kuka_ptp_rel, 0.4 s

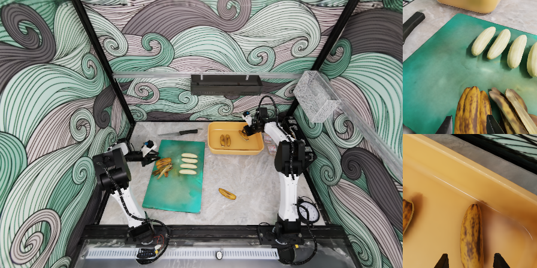R joints 3 136 116 -37 -15 -21, 586 -236 84, 52 28 -81, 47 -88 0, 40. L joints 24 116 75 -49 59 90, 387 314 85, 34 -79 -51, -92 -40 0, 30. Camera -134 62 892, 65 0 -76, 0 -100 0

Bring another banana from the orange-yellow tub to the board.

R: PTP_REL {A1 -0.08, A2 -0.01, A3 0.18, A4 -0.10, A5 -0.04, A6 -0.07}
R: GRIP(40.3)
L: GRIP(30.6)
